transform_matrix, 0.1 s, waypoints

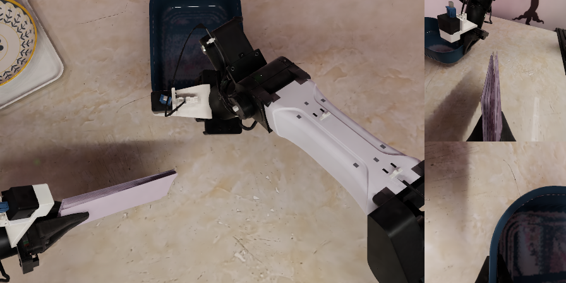R 429 8 56, 19 47 -86, 98 0 21, 3. L 251 186 143, 31 -86 -40, -92 -37 9, 9. Camera 158 -3 761, 29 -1 -96, -6 -100 0
right matrix: -0.103 0.977 0.188 0.429 0.883 0.002 0.470 0.008 0.459 0.214 -0.862 0.056; gripper: 0.003
left matrix: 0.223 -0.925 0.308 0.251 -0.341 -0.370 -0.864 0.186 0.913 0.088 -0.398 0.143; gripper: 0.009

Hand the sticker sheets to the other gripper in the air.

right matrix: -0.087 0.989 0.123 0.419 0.892 0.022 0.452 0.003 0.444 0.149 -0.884 0.042; gripper: 0.000
left matrix: 0.130 -0.945 0.300 0.255 -0.328 -0.327 -0.886 0.179 0.936 0.017 -0.353 0.153; gripper: 0.004
